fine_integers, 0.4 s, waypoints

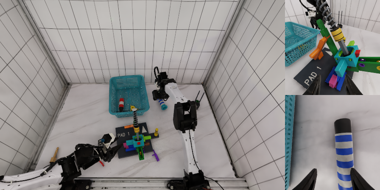R 552 -176 59, 33 17 -93, 26 -96 -8, 57. L 181 63 148, 62 -74 -27, -76 -65 0, 38. Camera -123 -60 886, 65 0 -76, 0 -100 0
55158,-17574,5897,-29464,-3665,-5280,5711,18148,6252,14848,19617,-9046,14899,3810

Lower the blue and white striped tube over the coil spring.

58057,-18608,6343,-29409,-4769,-7080,5802,18149,6251,14855,19607,-9042,14908,3752
